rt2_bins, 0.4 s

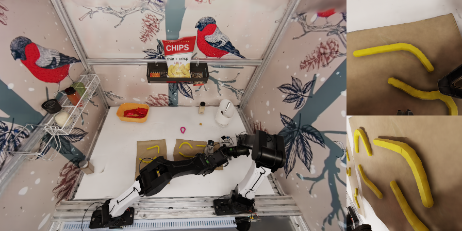R 281 -278 34, 19 79 -58, -10 -58 -81, 0. L 265 -218 55, 66 -26 -70, -35 -94 2, 0. Camera -112 35 858, 67 -7 -74, -8 -100 2

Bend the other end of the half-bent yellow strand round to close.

0 128 128 128 128 128 128 255 155 123 123 127 128 129 255
